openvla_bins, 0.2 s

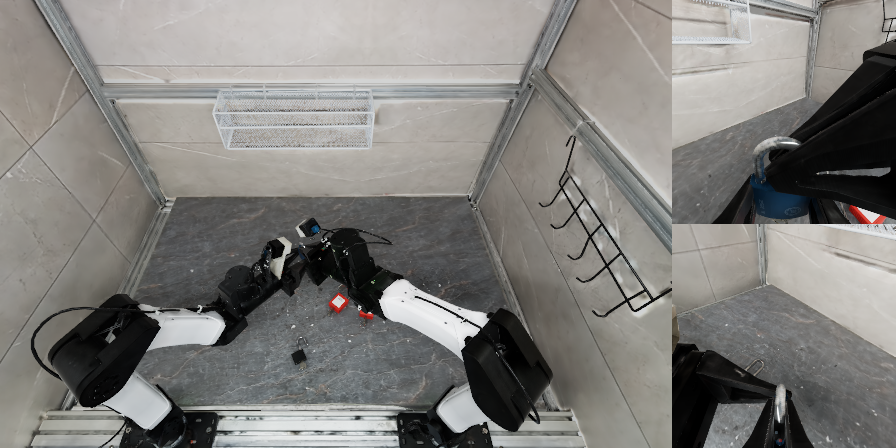R -75 64 793, -68 -25 69, 68 -59 45, 5. L -82 81 815, 69 -53 49, 72 52 -46, 38. Camera 880, 0 -65 -76

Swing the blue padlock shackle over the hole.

125 117 118 137 121 132 0 128 128 128 128 128 128 0
